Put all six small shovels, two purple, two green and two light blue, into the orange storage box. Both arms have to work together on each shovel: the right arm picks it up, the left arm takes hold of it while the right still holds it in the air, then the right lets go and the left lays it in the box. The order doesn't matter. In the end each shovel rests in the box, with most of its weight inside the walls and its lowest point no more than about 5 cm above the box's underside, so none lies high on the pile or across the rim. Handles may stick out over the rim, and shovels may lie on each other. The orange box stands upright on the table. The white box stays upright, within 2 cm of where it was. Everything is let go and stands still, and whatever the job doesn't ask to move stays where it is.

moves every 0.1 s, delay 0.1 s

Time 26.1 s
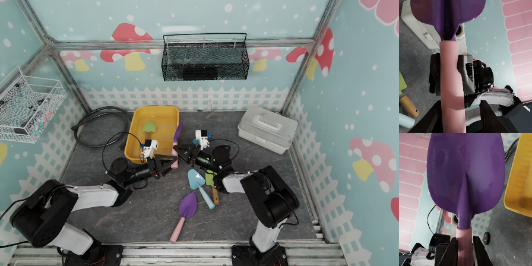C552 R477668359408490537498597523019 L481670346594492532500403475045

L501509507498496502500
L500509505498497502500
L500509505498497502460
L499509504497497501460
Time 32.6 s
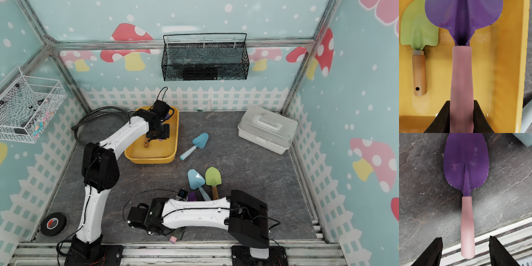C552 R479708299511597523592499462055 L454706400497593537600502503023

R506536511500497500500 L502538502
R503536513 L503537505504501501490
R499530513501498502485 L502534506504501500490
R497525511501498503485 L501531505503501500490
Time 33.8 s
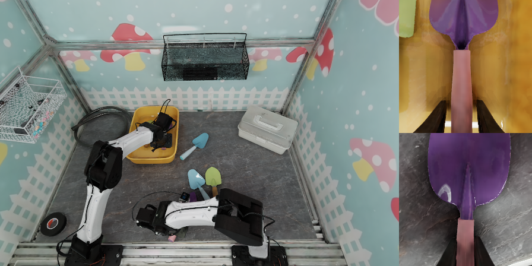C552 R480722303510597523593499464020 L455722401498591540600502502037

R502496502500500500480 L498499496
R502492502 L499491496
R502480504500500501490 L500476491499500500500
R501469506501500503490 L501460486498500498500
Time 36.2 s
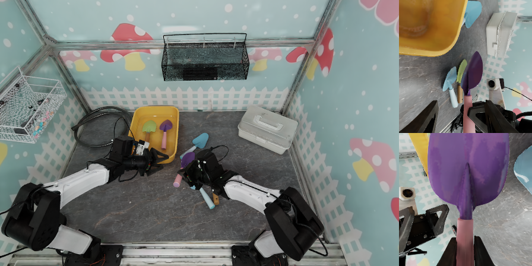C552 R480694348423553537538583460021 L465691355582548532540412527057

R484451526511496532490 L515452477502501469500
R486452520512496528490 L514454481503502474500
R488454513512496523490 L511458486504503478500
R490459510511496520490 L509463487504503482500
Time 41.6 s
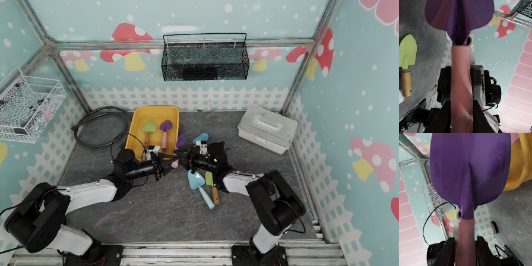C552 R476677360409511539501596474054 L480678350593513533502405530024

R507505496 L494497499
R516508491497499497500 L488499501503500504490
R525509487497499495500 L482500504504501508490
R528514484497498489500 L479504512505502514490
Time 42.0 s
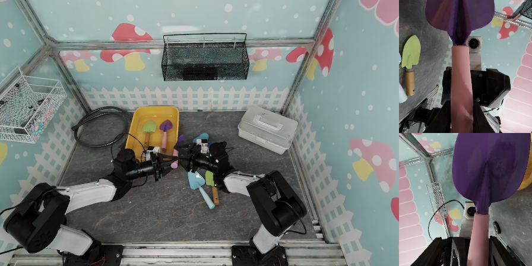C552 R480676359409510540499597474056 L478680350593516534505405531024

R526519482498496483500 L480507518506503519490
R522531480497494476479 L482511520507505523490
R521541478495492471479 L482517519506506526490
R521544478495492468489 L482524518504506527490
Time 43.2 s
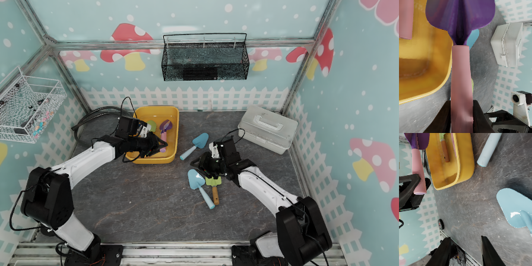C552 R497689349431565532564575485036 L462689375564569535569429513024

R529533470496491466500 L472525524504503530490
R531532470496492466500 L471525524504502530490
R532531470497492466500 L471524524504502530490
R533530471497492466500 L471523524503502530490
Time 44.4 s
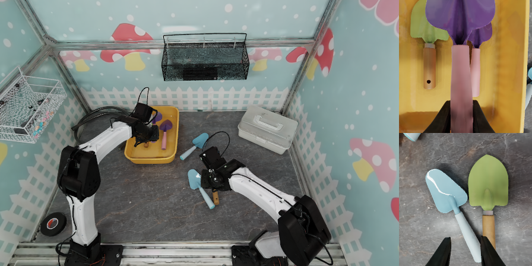C552 R511703338482594531598519500036 L445701397510590543599487503024

R522516480493496482500 L490509506500501511490
R521516480493497484500 L492508505500500509490
R521515481493497484500 L492508506500500509490
R521515481493497484500 L492508506500500509490
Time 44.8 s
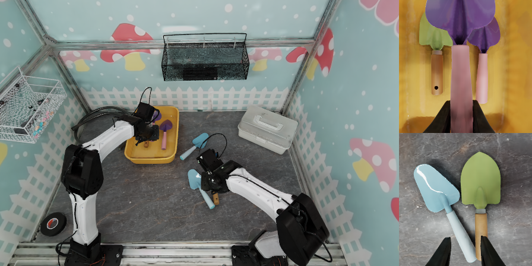C552 R512704338489594531599511502036 L443703399504590544600495502024

R520515481493497485500 L493508505500500508490
R519514481492497487500 L495507502500500506490
R518513482492498489500 L496506500499500505490
R517513482492498490500 L497505500499500504490
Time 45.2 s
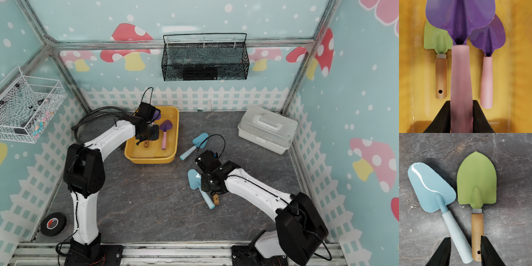C552 R513704337492594532600507503036 L442703400500589545600499502024

R517513482492498490500 L498505500499500503490
R517513482492498490500 L498505500
R516512483492498491500 L498505500
R513510485493499492500 L499504500
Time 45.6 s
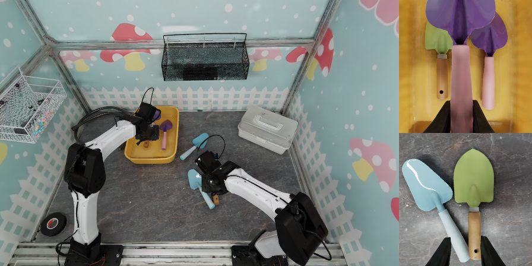C552 R515706336496595529600503504036 L442704400499590544600501501024

R509507489495499495500
R505503493497500497500
R503501497
hold
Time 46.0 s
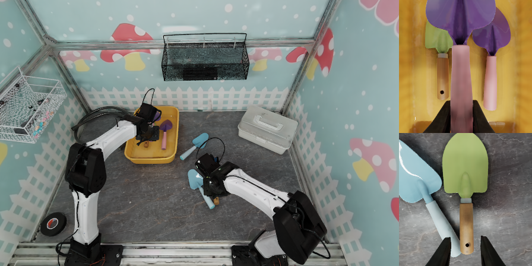C552 R517708332501597525600498504036 L442705400498590544600502501024

hold
hold
R499499501
R498499501
hold
hold
R499499501
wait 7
R499504503 L500505500
R499509505 L500511500502500500490
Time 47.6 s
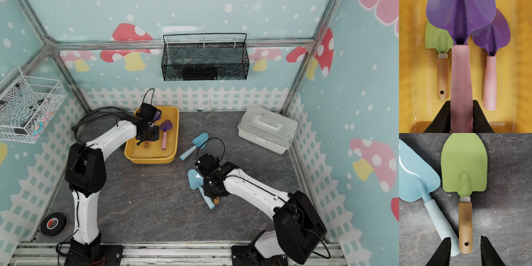C552 R517707333500597525600498504036 L442705400498590544600502501024

R499518509500499500500 L500522500
R500527510499498500500 L500533499503500500490
R500532511 L500534500503500500490
R500532512 L501534503504500500490
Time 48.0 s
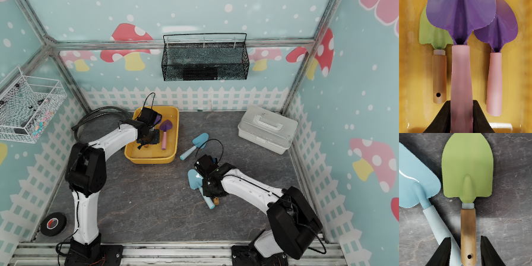C552 R517714334501597525600498505036 L442713399498590544600502501024

R498527511 L501527505504499500490
R497523510 L501523505504499500490
R497514507 L501514504503500500490
R498508505 L500508503
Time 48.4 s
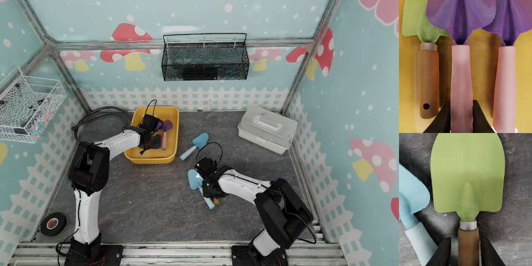C552 R516721337501597525600498505036 L442720400498589546600502501024

R500504502 L499505501
R501504501 L499505499
R502503500498499500465 L498506498500499501515
R503503499498499500465 L498506498500499501515
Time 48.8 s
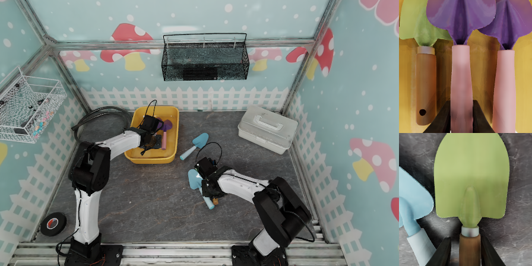C552 R516721338500596526600499506022 L442720400498588547600501501024

R502502498498499500478 L499504499500500501514
R502502497498499500478 L499504498
R502497497498499500478 L499498495
R502492497 L500492494
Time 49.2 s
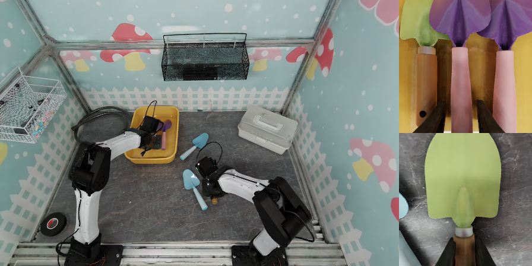C552 R516721338499597526600499506023 L442721401498587548600502502037

R500480498498500502490 L501477489498500499500
R498469499498500504490 L501462484498500497500
R491463503499500510490 L505453479499501491500
R484462508500500516490 L510447476500501484500
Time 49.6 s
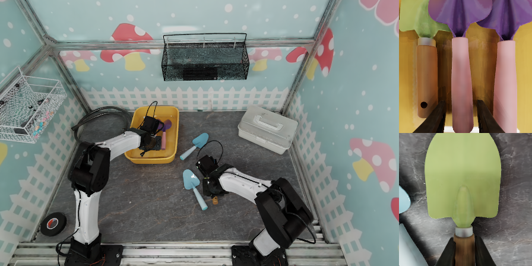C552 R516717338497597524600502506023 L442717397498589546600502501037

R479466509499500522490 L516455471499502477520
R475470509498499525490 L518467468497503473520
R471470510499499527490 L521475466495504471511
R467467513501498529490 L521474469496504469500
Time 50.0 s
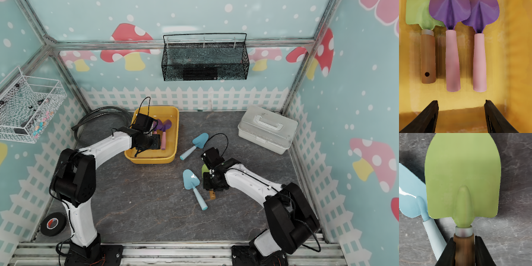C552 R512711340479596520598520503023 L446708388516588544598483499057

R464463516503498531490 L523468472498503468500
R463461519503499533490 L524464473499503467500
R463459520503500534490 L526462474500504466500
R463458520503500534490 L525462474500504466500
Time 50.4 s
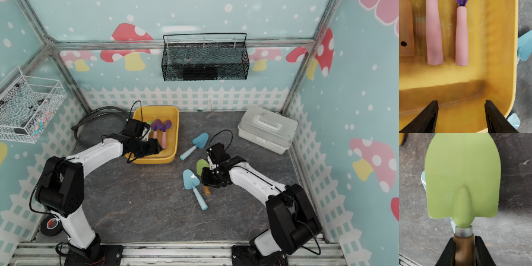C552 R505706343456588519589545501023 L451704378540583539590457499057

R463457519503500534490 L525462474500504466500
R463458518503499534490 L525461474500505466500
R464460517503499534490 L525459474500505466500
R465463515502499533490 L525459473500505466500
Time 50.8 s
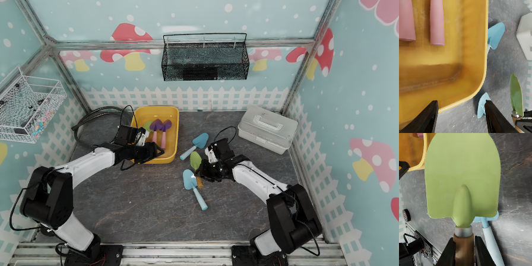C552 R496697348433571521573568500023 L456699369561570536575434500057

R467466514500499533490 L524458473500505466500
R468465515500499533490 L523457473501505465500
R469462516501499533490 L523455474501505465500
R469459516503499533490 L523454473502506465500
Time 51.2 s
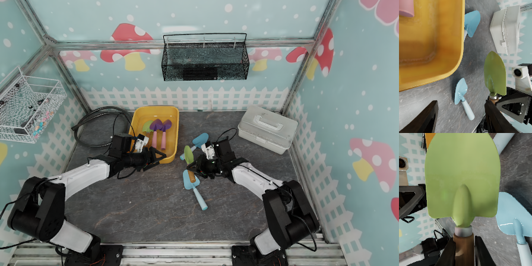C552 R489693351417552521552585496023 L461695360579552533554416503057

R470458515503498533490 L523453474502506466500
R472458514504498531490 L521453475503507468500
R477461510505498526490 L518455480504507474500
R481461508506498523490 L515457483506506477500
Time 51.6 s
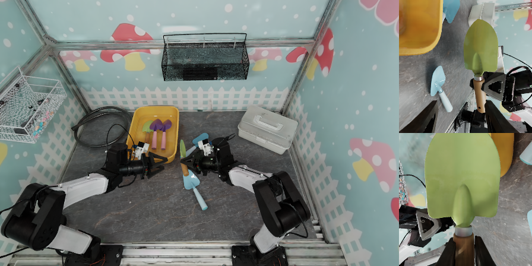C552 R483688357408530523529595492023 L466691353590531531530405507057

R483463504506497520490 L512459485506505480500
R484467502506496518490 L510465484505505483500
R486472500506497515490 L508468486505505485500
R488475498505497513490 L507471487505505487500
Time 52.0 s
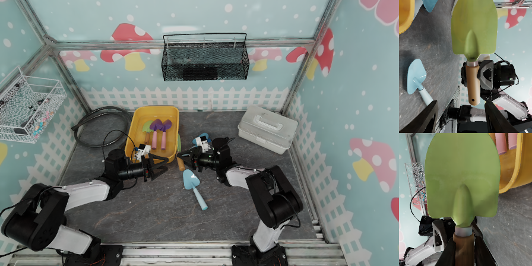C552 R479683359404516524515599493023 L469685350594517531516401506057

R491478497505497510490 L505476489504505490500
R492480498505497509490 L505480489503505491500
R492482498505497509490 L505483488503505491500
R491483498505497509490 L505486487502505491500
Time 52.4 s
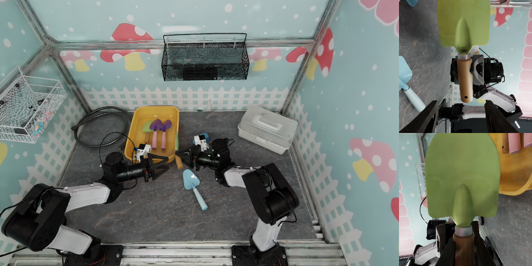C552 R478681360403510524508599493023 L470681348595508531507400504057

R492484496505497507490 L504488489502505493500
R494483496505497506490 L503488492502504495500
R495484496506498505490 L502488494503504497500
R496486496506498504490 L502491494503504498500
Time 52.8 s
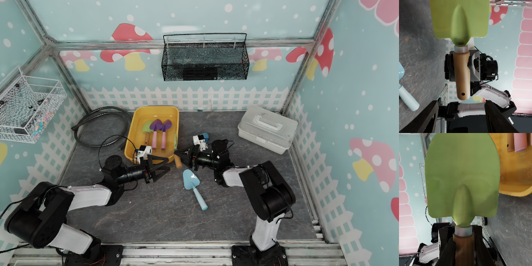C552 R477680360403506524505600493023 L471680347595504530503400504057

R496487496505498504490 L501492494502504498500
R496489496505498503490 L501492494502504498500
R497490496504498503490 L501493495502503498500
R498493498503499502490 L501495497
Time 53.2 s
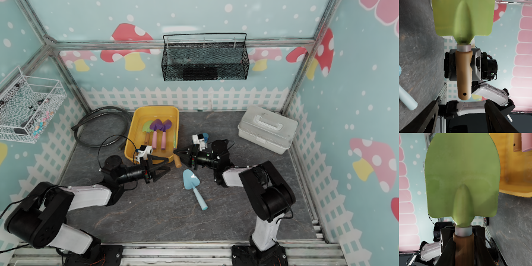C552 R476678359403504523503600496023 L471679346596503528502400503057

R499496499 L500496498
L500498499
hold
hold
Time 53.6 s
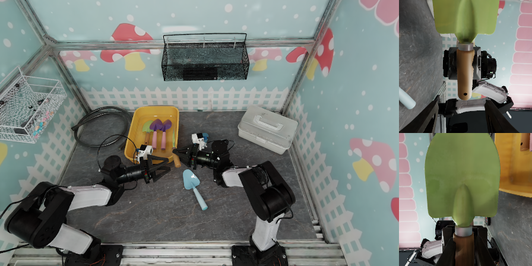C552 R476676359403502523501600498023 L472678345596502526501400502057

hold
L505499502500499501500
L511498504
L521498507501499502500
L528497513502497502500
L528499517501496502487
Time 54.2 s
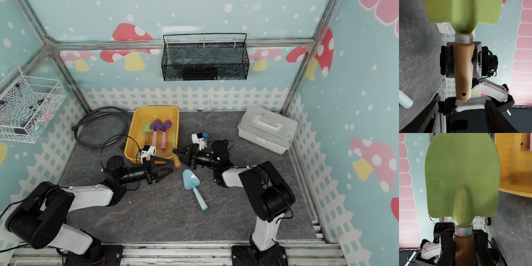C552 R476676359403502523501600498023 L477677344597501523501400501057

L524505518500495503487
L513506516499495503492
L506505514499495502500
L502504511500496502500
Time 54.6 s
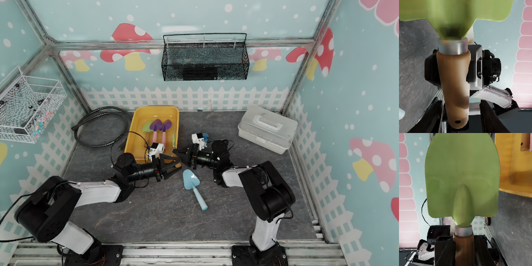C552 R476676359403502523501600498023 L483677346597502524502400501045

L501504510500497502500
L501504508500497502460
L501504508500497502460
L500502507501498501477
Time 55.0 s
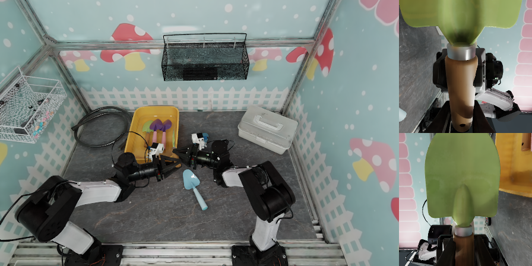C552 R476676359403501523501600498023 L483678347597504525503400502022

L500500506501498500478
L499500506501498500478
R499501499 L499500504501498500478
R499501498 L498500504
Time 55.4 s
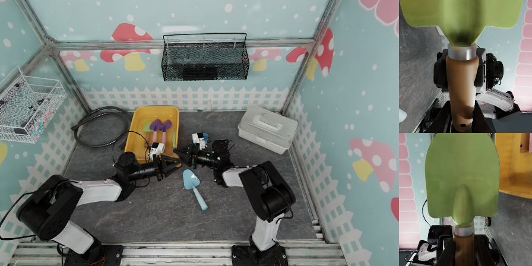C552 R476676360403502524501600498023 L483678347597504525503400502022

R499501498 L498500503
R499501498500499499534 L498499503
R500501498500499499534 L499499502
R503500497500499499528 L496499501
R510499500 L494497495
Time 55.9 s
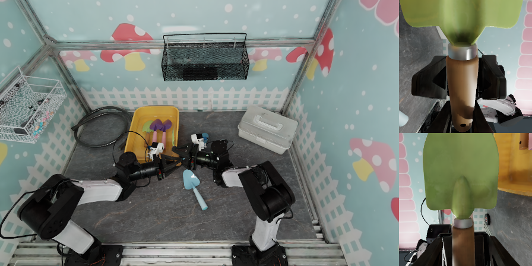C552 R475677359402503522502600497055 L483679349596505529504400502022

R519498498501500499500 L487499496500503503490
R527498495502500498500 L482502497500503507490
R529499492504500493500 L478505500499505513490
R526501489507499487500 L479505501499507518490
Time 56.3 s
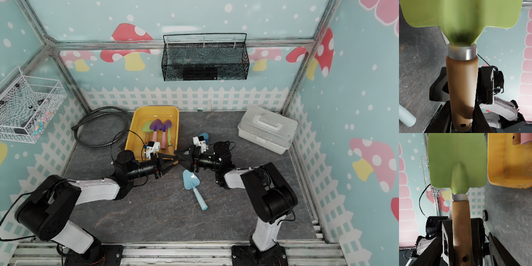C552 R480679356402506521505600496056 L477681353594512533511401503022

R520508484508496481500 L480507502499508521490
R519516482507495477500 L480513501497509523490
R519523482506495474500 L479520498494509525490
R519524482506495473500 L478523497493509525490
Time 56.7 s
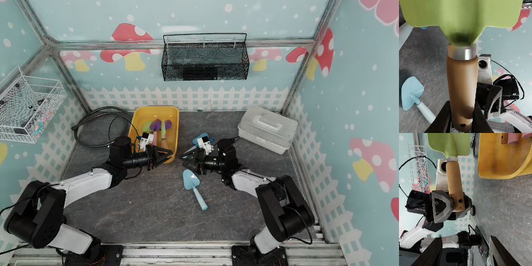C552 R484681350404523516524597505056 L470682361589532534534406500022

R520523482507496472500 L477524497492508525490
R520523481507496471500 L476528498491506526490
R521523481507496470500 L475531499490505526490
R520522479507495470500 L474529499491505526490
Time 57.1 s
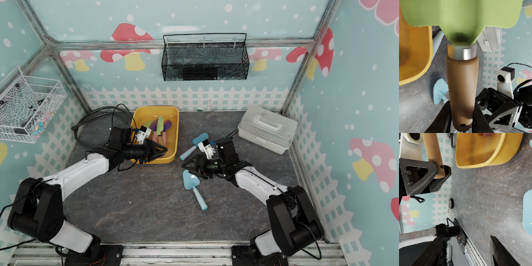C552 R488687344412546513548587513056 L464686366578555530557418501022

R520521479508495470500 L474526501492504525490
R521520480508496471500 L473523502492503525490
R522518481509496471500 L473522502492503525490
R523517483509497471500 L473521503492502524490
